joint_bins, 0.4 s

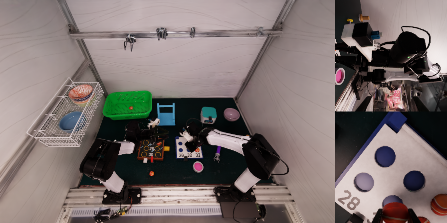R joints 40 95 57 -34 -1 0, 265 -84 59, 22 20 -95, 64 -77 -1, 29. L joints -15 93 32 60 75 -89, 267 65 209, 0 -100 0, 0 0 100, 43. Camera -129 57 874, 65 0 -76, -1 -100 -1

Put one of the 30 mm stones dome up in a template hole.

129 128 127 129 129 129 69 128 128 128 128 128 128 120
